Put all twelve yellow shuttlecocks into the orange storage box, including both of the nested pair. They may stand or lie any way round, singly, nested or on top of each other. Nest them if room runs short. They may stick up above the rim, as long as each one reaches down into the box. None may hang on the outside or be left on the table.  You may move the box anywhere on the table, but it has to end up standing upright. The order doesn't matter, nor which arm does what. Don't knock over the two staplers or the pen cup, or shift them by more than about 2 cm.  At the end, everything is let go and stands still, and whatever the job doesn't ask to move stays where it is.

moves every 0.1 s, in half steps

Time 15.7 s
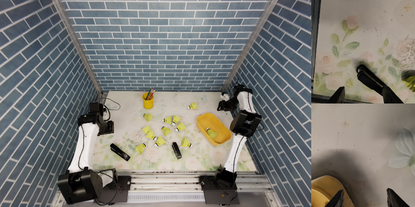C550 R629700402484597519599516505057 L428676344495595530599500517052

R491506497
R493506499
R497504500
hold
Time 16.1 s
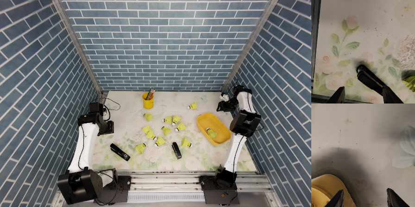C550 R629701401482597518598518506057 L428676344495595530599500517052

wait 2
R470488474501494499493
R439476442503486497493
R402468406506470494495
R387442404518458487500
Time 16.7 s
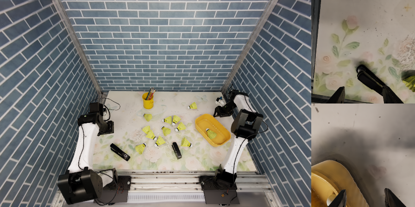C550 R617704388478597509597521513051 L428676344495595530599500517052

R385442404527446484500
R387460404525438482500
R392480399522432483500
R393490395519426483500
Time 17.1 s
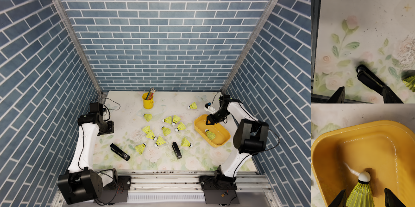C550 R595699369479597509587515546051 L428676344495595530599500517052

R393490389521420484500
R391488388519418485500
R394496391520416488500
R397508391517414488500
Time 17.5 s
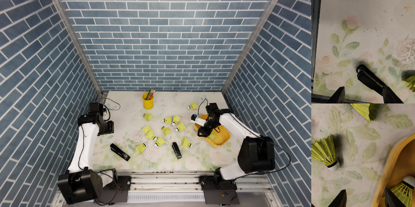C550 R574698350479597506558507581051 L428676344495595530599500517052

R419524409514432491500
R437532426511448491500
R471522464511474494500
R493510490510490496500
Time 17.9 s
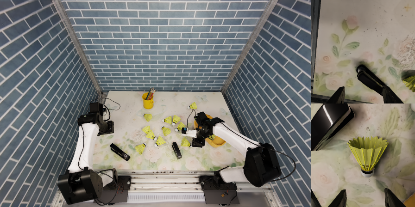C550 R563702337479598502532505595051 L428676344495595530599500517052

R507500507511500497500
R510498507508502497500
R511498503508502497500
R511498503506502497500
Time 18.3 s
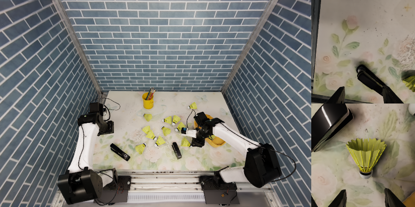C550 R563702338479598504531503595051 L428676344495595530599500517052

R510498501
R507500501
R506502500
hold
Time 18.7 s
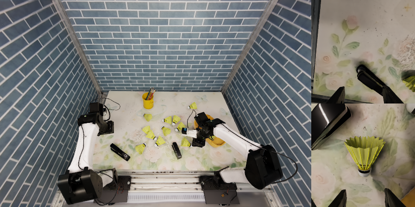C550 R564702338481598506532501595051 L428676344495595530599500517052

hold
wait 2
R492518503
R485534507500502500500
R480562509
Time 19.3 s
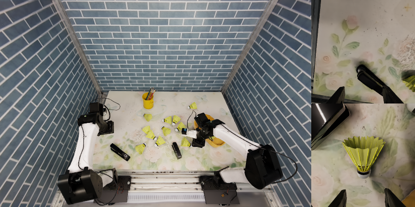C550 R564705339481598506532500595051 L428676344495595530599500517052

R476582513500504500500
R479580513
R482568516
R483544520506504503500
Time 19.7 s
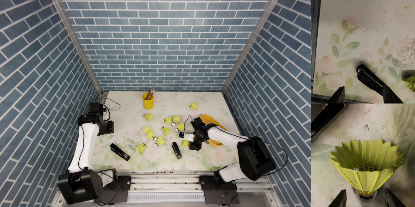C550 R562716338482598504532502595051 L428676344495595530599500517052

R485532516503504503500
R486518512
R490512504
R493510499
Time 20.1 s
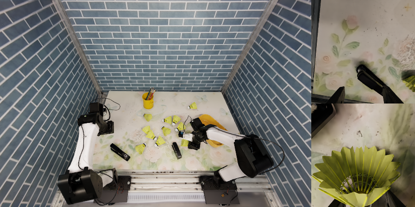C550 R561718341480598507533500594051 L428676344495595530599500517052

R493510496
R494510494
R494510494
R497508494
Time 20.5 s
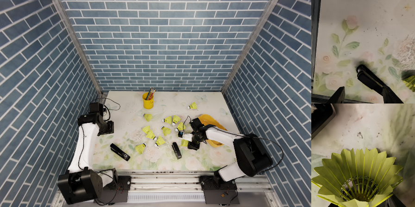C550 R561719340481598507534500594051 L428676344495595530599500517052

R497504497
hold
hold
hold
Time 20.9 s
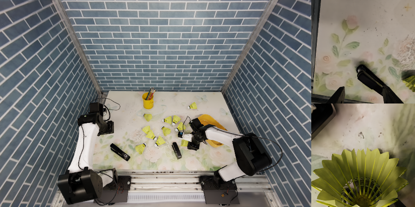C550 R561720340481598506534501594051 L428676344495595530599500517052

hold
R500498500501498501460
R500496500501498501460
R504458498501498501469
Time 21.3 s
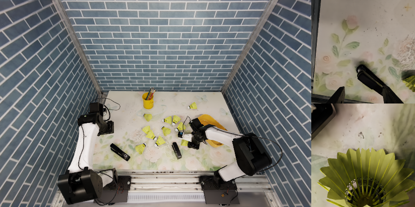C550 R561720340481598506534501594028 L428676344495595530599500517052

R507420498501500501473
R519380512500520500473
R530360526497542497473
R545386532490574493490
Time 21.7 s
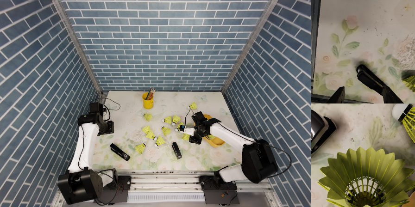C550 R561705344480597510540499592028 L428676344495595530599500517052

R557418527483598489490
R564452525480612489490
R566468532481622491490
R565482542487626490490
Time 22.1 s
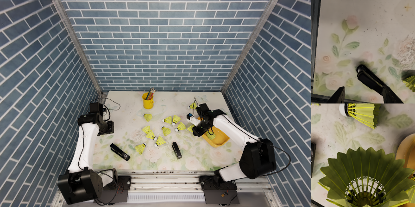C550 R569694350489599511583503556028 L428676344495595530599500517052

R562486548493628490490
R561488552498628490490
R562490557501628490490
R565490562505628491490
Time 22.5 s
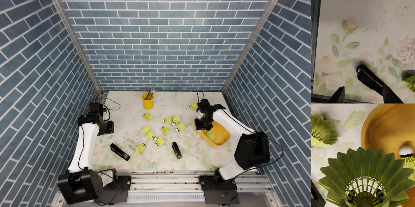C550 R575694358499599511600501499028 L428676344495595530599500517052

R567490564508630491490
R571494568511630488490
R575498572514630488490
R577504573512608490490
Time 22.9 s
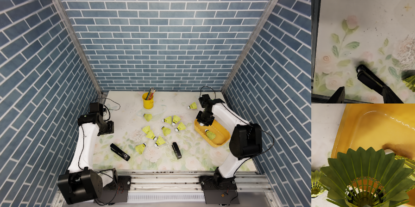C550 R582695367507599511585500447028 L428676344495595530599500517052

R577506570511588488490
R558532547508556491490
R539558526505532491490
R524582509504516493490
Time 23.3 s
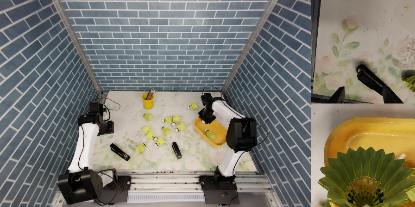C550 R589700375513599510562500422028 L428676344495595530599500517052

R520598508504508493490
R517590514505506491490
R517576519508504491490
R516542524511504491490
